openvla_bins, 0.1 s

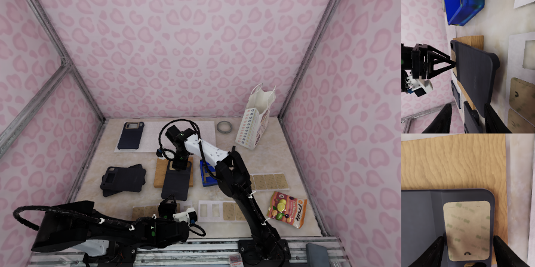R -108 153 944, -22 57 79, 10 -79 60, 59. L -121 289 813, 10 -44 89, -1 90 44, 41. Camera 890, 0 -64 -77

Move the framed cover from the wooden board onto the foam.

128 128 128 128 128 128 158 128 128 128 128 128 128 114
